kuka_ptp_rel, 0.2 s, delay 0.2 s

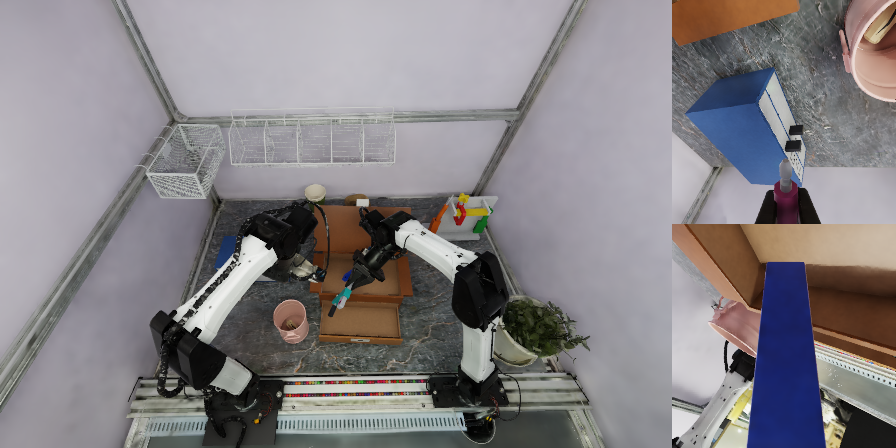R joints 33 114 97 -73 -51 48, 247 13 165, -42 66 -63, -41 -75 -52, 12. L joints -32 87 92 -86 -21 78, 270 205 231, 29 22 -93, -92 33 -20, 11. Camera -115 52 888, 63 0 -77, -1 -100 -1

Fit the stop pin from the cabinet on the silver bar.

R: PTP_REL {A1 0.06, A2 -0.19, A3 -0.33, A4 0.24, A5 0.17, A6 0.17}
R: GRIP(0.0)
L: PTP_REL {A1 -5.89, A2 -1.68, A3 -2.74, A4 2.02, A5 -2.80, A6 -1.54}
L: GRIP(0.0)
